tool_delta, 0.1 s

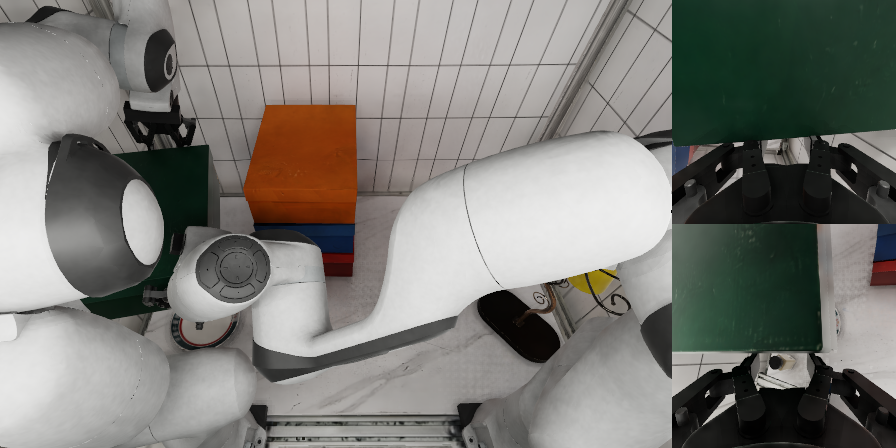R -272 553 284, -52 80 30, 85 48 20, 55. L -386 490 625, -24 97 -1, -95 -23 -22, 42. Camera 881, 0 77 64, 100 1 0

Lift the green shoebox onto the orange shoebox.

R536489439504502495501 L558504465505510491499
